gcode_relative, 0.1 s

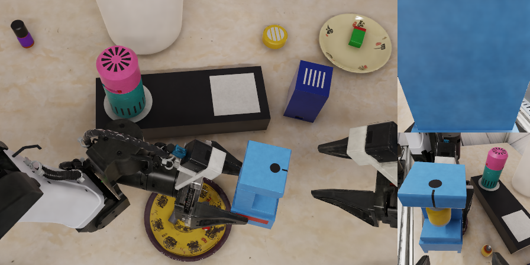R 174 -171 254, 25 87 -43, 97 -26 4, 55. L 171 -77 162, -25 -97 -1, -97 25 3, 64. Camera 3 -2 745, 41 -2 -91, -1 -100 2

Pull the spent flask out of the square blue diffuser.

T1 G91 G1 X-3.4 Y1.6 Z1.9 A0.3 B0.0 C0.1 S54.5
T2 G91 G1 X0.0 Y0.0 Z0.0 A0.0 B0.0 C0.0 S23.4
